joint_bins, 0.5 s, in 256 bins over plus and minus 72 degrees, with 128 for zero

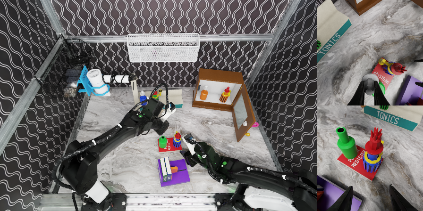R joints 51 65 23 2 14 7, 228 -83 94, 66 44 -61, 59 -81 5, 58. L joints -39 91 73 -33 6 9, 323 24 177, 41 -46 -79, -76 -65 -2, 15. Camera -122 51 888, 62 1 -78, 0 -100 -1

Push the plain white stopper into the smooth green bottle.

136 153 106 188 140 129 176 123 135 146 103 123 122 0
